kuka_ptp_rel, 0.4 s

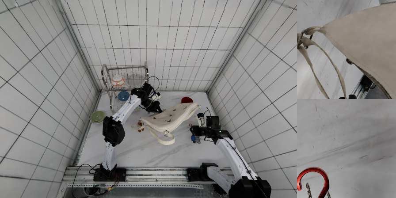R joints -1 60 42 -41 -13 -2, 265 -279 123, 51 19 -84, 10 -98 -16, 59. L joints -29 121 120 -70 46 -12, 349 -25 221, -15 -74 -65, -37 -57 73, 2. Camera -89 67 900, 63 -1 -77, 0 -100 1

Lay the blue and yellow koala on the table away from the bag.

R: PTP_REL {A1 -2.76, A2 10.03, A3 0.60, A4 2.62, A5 5.47, A6 -4.04}
R: GRIP(53.2)
L: PTP_REL {A1 -1.21, A2 2.41, A3 0.37, A4 3.11, A5 -4.09, A6 10.56}
L: GRIP(0.0)
